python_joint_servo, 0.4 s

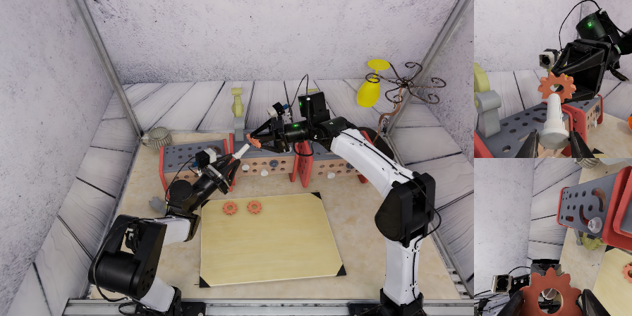R joints 27 119 113 -30 -57 50, 418 53 294, 5 95 -31, 15 -32 -94, 50. L joints -13 88 28 76 31 -15, 361 126 265, 67 -70 25, -74 -67 9, 26. Camera -125 94 848, 65 2 -76, 1 -100 -2
right.servo_j([0.468, 2.069, 1.969, -0.521, -1.000, 0.872])
right.gripper.move(0.050)
left.servo_j([-0.230, 1.539, 0.482, 1.332, 0.536, -0.256])
left.gripper.move(0.026)

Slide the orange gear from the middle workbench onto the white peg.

right.servo_j([0.468, 2.069, 1.969, -0.521, -1.000, 0.870])
right.gripper.move(0.037)
left.servo_j([-0.194, 1.520, 0.547, 1.211, 0.658, -0.233])
left.gripper.move(0.010)
